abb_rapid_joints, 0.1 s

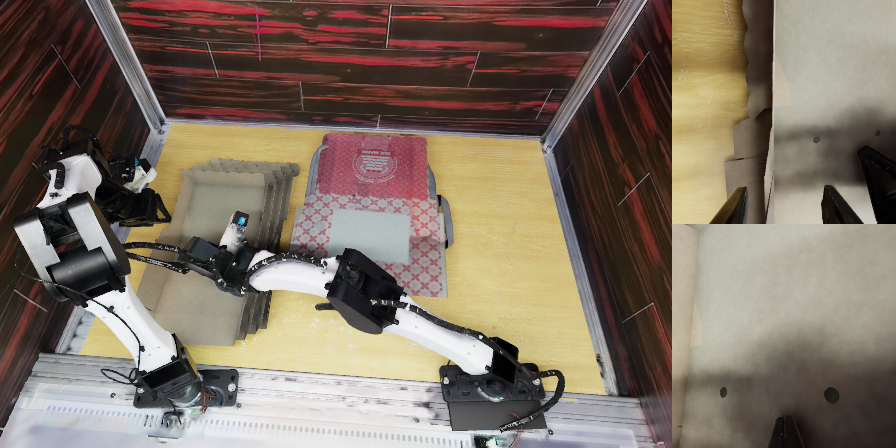R joints 69 156 133 -26 32 73, 309 276 24, 69 33 -65, -7 -86 -51, 0. L joints 25 107 84 -64 20 26, 349 407 105, 18 -29 -94, -5 -96 29, 41. Camera -173 2 889, 54 0 -84, -2 -100 -1
T_ROB_R: MoveAbsJ [68.9,156.5,133.2,-25.8,31.8,73.5], vmax, fine, tool0;
T_ROB_R: g_MoveTo 0.0;
T_ROB_L: MoveAbsJ [25.0,107.5,84.1,-63.6,19.9,25.9], vmax, fine, tool0;
T_ROB_L: g_MoveTo 40.7;

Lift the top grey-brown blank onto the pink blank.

T_ROB_R: MoveAbsJ [69.0,153.6,131.9,-25.1,32.5,73.1], vmax, fine, tool0;
T_ROB_L: MoveAbsJ [28.3,100.2,73.6,-59.3,18.3,30.5], vmax, fine, tool0;
T_ROB_L: g_MoveTo 39.6;
